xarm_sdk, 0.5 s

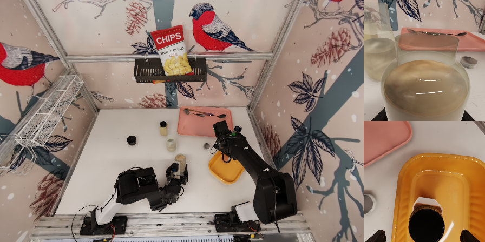R 313 -297 132, 38 -31 -87, -63 -78 1, 72. L 270 -46 43, 96 -25 -12, -24 -97 8, 63. Camera -124 -55 883, 65 0 -76, -2 -100 -1
right.set_servo_cartesian([312.9, -297.2, 132.3, 179.6, -29.3, -38.7])
right.set_gripper_position(699)
left.set_servo_cartesian([269.8, -46.2, 43.4, 146.2, -81.9, 19.5])
left.set_gripper_position(608)

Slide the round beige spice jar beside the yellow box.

right.set_servo_cartesian([339.0, -263.2, 186.3, 178.1, -23.4, -32.5])
right.set_gripper_position(712)
left.set_servo_cartesian([248.6, -107.5, 44.2, 139.0, -82.2, 15.6])
left.set_gripper_position(459)
